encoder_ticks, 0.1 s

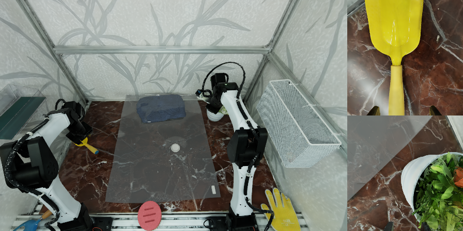R joints 5 128 128 -65 5 -50, 525 -277 168, 41 -5 -91, 72 -59 36, 28. L joints 14 108 84 -55 -8 -44, 380 415 89, 14 17 -98, 84 -54 3, 47. Camera -51 -59 800, 64 0 -77, 0 -100 0
2103,3500,3500,1305,2107,1477,28,2206,3281,3008,1422,1952,1552,47

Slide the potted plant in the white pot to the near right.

2099,3518,3527,1263,2101,1467,28,2209,3291,3024,1371,1957,1532,46
